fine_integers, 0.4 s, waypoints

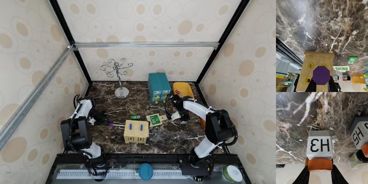R 275 -298 84, 3 -46 -89, 100 1 3, 35. L 214 277 120, -12 -51 -85, 99 -8 -9, 17. Camera -137 68 883, 65 0 -76, 0 -100 1
27543,-29767,8405,19465,19411,-4382,3545,21390,27747,11961,20058,18978,-6594,1748

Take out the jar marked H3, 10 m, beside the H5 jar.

26627,-30284,7842,19195,19566,-5260,2974,21411,27745,11959,20056,18974,-6584,0
